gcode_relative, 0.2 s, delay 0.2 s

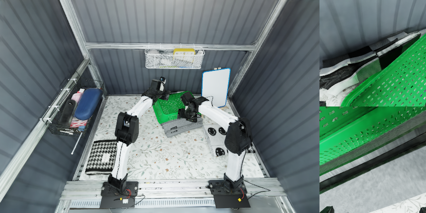R 393 -96 122, 27 10 -96, -17 -98 -15, 79. L 592 53 192, 77 -36 -53, -42 -91 0, 90. Camera -131 90 864, 65 -1 -76, -1 -100 1

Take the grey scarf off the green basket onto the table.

T1 G91 G1 X0.1 Y0.6 Z-1.8 A-1.8 B0.0 C8.7 S78.1
